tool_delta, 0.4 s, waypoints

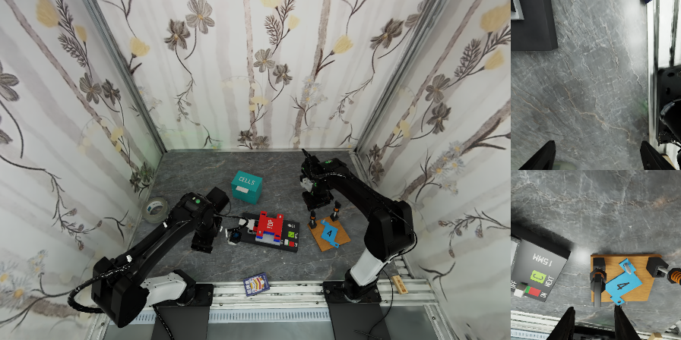R 241 761 421, 3 100 -2, 94 -2 33, 36. L -163 750 281, -2 100 -1, -20 -1 -98, 80. Camera 908, 0 78 63, 100 0 0

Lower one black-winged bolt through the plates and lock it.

R498503532495499504501 L500500500500500500500
